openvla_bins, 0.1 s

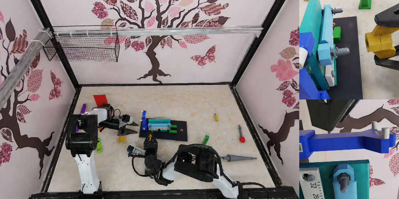R 3 194 879, -1 -77 63, 3 -63 -77, 49. L -78 160 917, 94 24 23, -8 84 -54, 35. Camera 894, 0 -64 -77

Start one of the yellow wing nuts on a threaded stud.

128 127 129 128 128 128 20 128 128 128 128 128 128 99
